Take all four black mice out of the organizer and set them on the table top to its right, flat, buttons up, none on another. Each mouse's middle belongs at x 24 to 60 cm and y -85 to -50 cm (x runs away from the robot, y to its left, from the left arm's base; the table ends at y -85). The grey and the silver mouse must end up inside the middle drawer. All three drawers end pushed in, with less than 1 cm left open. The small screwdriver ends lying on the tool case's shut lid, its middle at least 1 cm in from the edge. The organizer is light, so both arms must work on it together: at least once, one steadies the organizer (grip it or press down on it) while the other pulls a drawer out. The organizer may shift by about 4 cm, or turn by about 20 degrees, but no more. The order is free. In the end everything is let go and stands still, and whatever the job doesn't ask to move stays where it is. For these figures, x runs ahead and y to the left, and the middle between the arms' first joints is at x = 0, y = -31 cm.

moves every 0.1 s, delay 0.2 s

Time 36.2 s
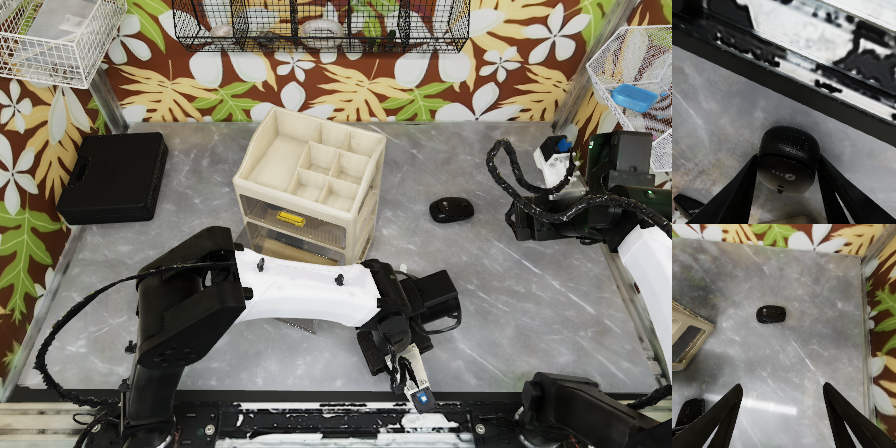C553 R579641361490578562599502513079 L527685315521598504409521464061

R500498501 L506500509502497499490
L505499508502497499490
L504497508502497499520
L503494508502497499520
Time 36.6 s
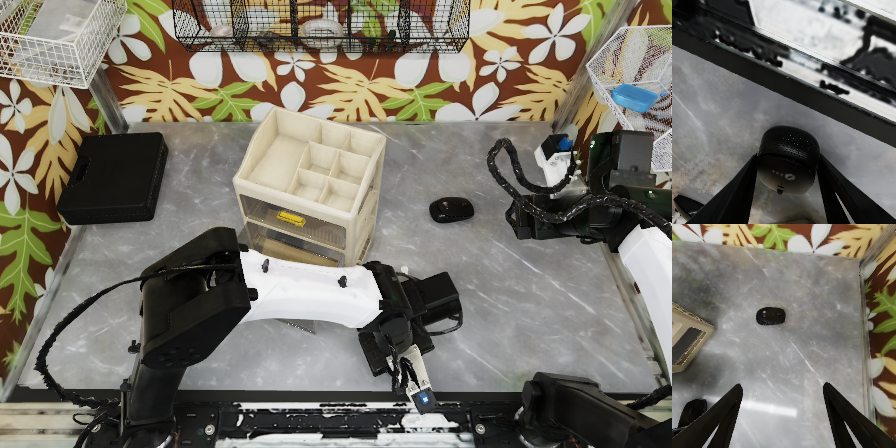C553 R579641361490577563599502513079 L528685316521598504409521464061

L503494508502497499518
L503492507502497499500
L503492507502497499500
L503492508502497499500
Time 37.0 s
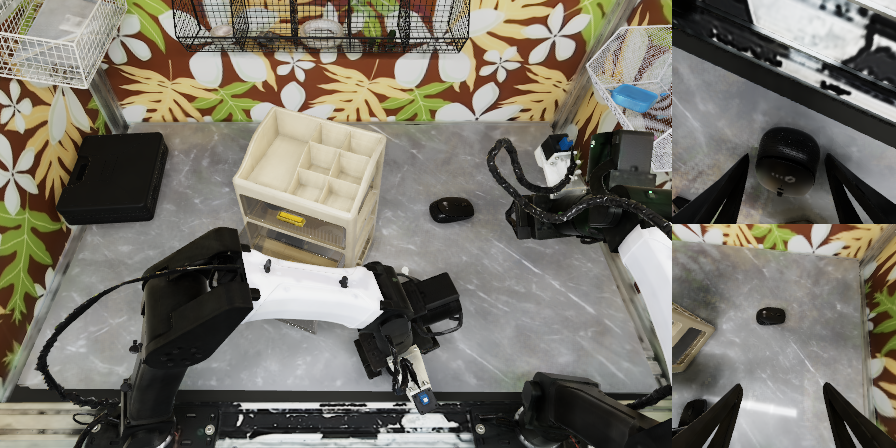C553 R579641361490577563599502513079 L528686316521598504409521464079

L503492508502497499500
L504492508502497498500
L504492507502498498500
L504493506502498498500
L503494505
L502495503
L501497502
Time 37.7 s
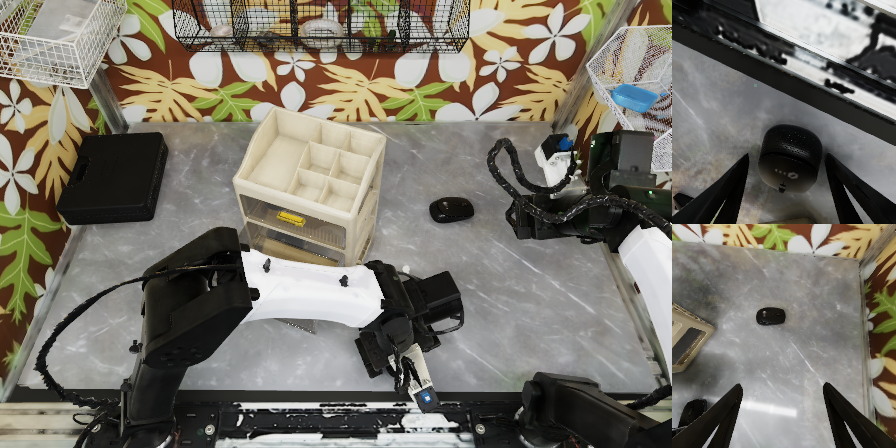C553 R579641361490577563599502513079 L529685316521598506410522463079

L501497502
L501497501
L501497501
L500498501
L500498501
L500498500
L500498500
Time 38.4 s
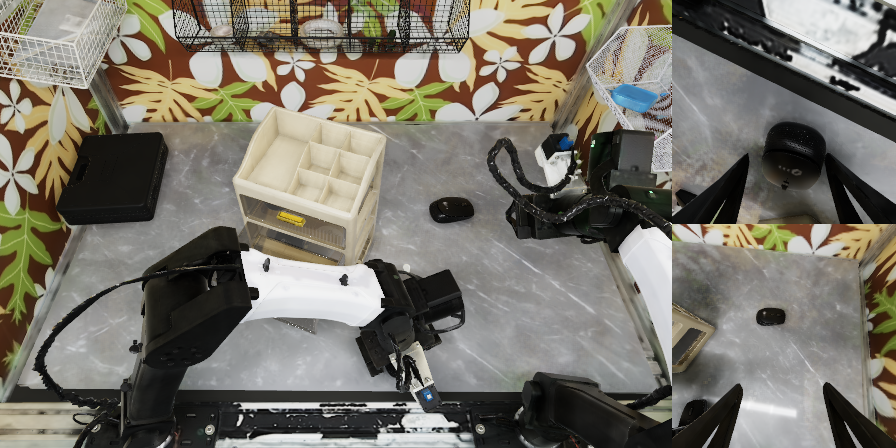C553 R579640361490577563599502513079 L529685317521597506410522462079

L500498499
L501498499
hold
hold
L501498499
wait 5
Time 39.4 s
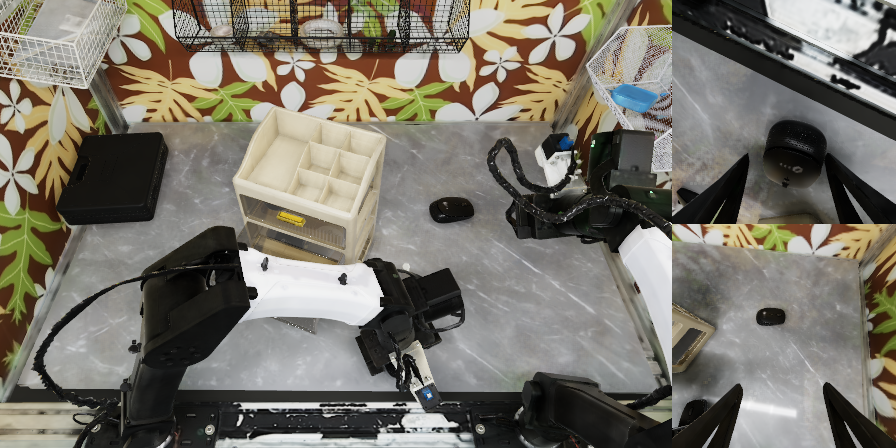C553 R579640361490577563599502513079 L529684317522597507410523462079

L498491499
L495482499
R494504496497500500500 L492469499
R488508492494500500500 L490460498
R476518483488500499500 L479452499498494500500
R468526475482500499500 L468449500496488501500
R461534466477500497500 L456447502493481501500
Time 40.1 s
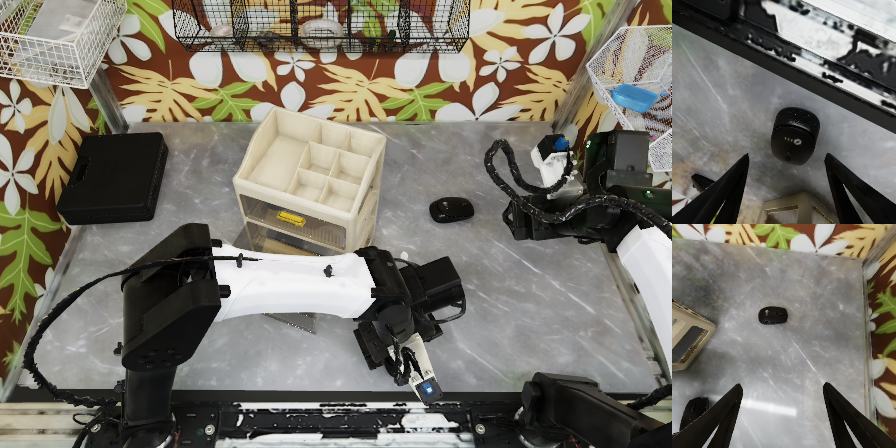C553 R576641360489578561599502515079 L528674317524597507411525462079

R460541460473501495500 L451445504491477500500
R460544456472501493500 L445448505490473500500
R462544454473501491500 L442452505489471500500
R465543453475502490500 L438460506489467501500
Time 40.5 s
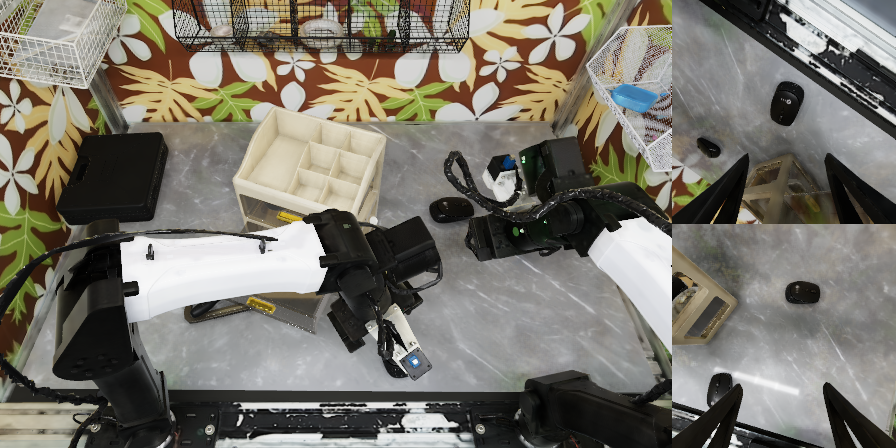C553 R560648351485588544597504525079 L517654319527596509420528447079

R465543452476501489500 L435466507489464501500
R466543451478502489500 L431475510489461500500
R467542450480502488500 L429481512490458500500
R471539452483502488500 L427491514490454499500
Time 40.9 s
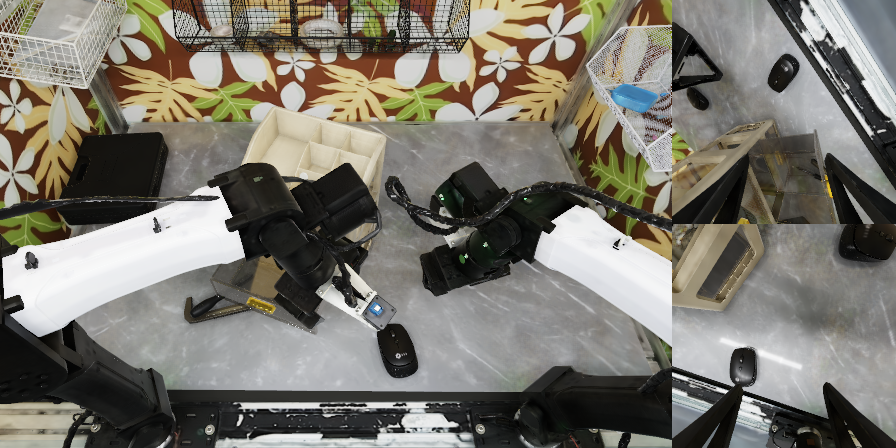C553 R543659338487597521594505533079 L498638324529595513444527422079

R475536455486503489500 L426500514490452499500
R483529465489504491500 L428508515492450498500
R488524473492505492500 L431511516494450496500
R497517484495505494500 L435514517497450494500
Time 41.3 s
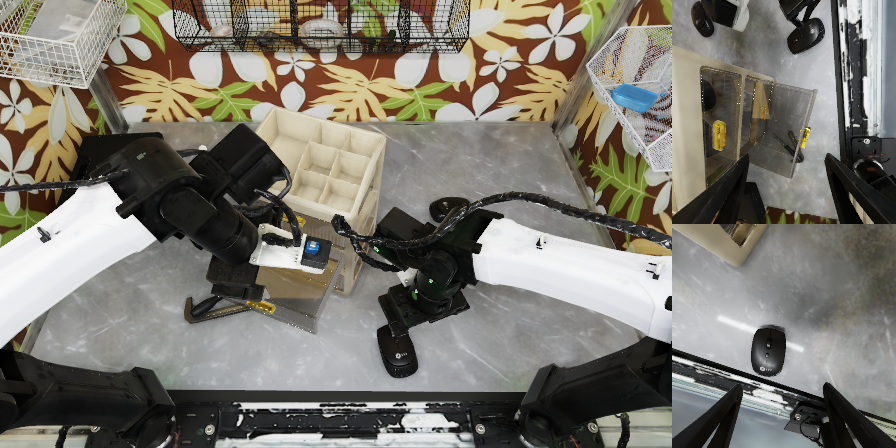C553 R530668324495600506593502537079 L474631330526594522489525404079

R502512490497504495500 L437514520499449492500
R506508494498503495500 L442515521502450490500
R508507495498502495500 L445513524505451488500
R509507494498502495500 L447512524509453486500
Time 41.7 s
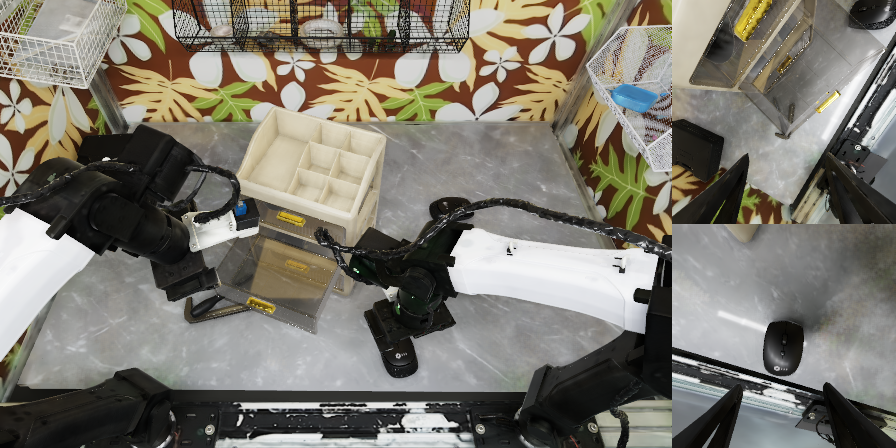C553 R526671320497600502594502535079 L451634335518593533543523413079

R508507494498501495500 L448511526512454484500
R508507495498501495500 L449508526516456482500
R507507496498500495500 L449505527519458481500
R507505497499500496500 L449500528523462481500
